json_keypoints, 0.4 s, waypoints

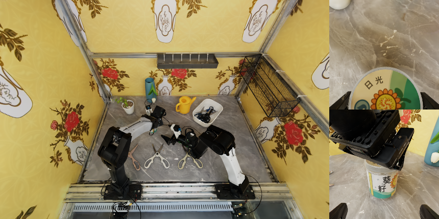R 345 64 85, 54 84 -2, 84 -54 -1, 86. L 404 166 100, 57 18 -80, 32 -95 2, 80. Camera -126 69 888, 63 1 -77, 0 -100 -1
{"right": {"points": [279.9, -37.1, 88.3, 299.8, 92.6, 85.7, 389.2, 35.4, 85.1]}, "left": {"points": [335.7, 145.3, 196.7, 419.8, 119.1, 101.1, 388.4, 213.6, 99.5]}}

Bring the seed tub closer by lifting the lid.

{"right": {"points": [279.9, -37.0, 88.2, 299.7, 92.7, 85.7, 389.5, 35.3, 85.0]}, "left": {"points": [338.3, 143.9, 185.7, 415.3, 141.5, 89.2, 396.0, 196.4, 90.0]}}
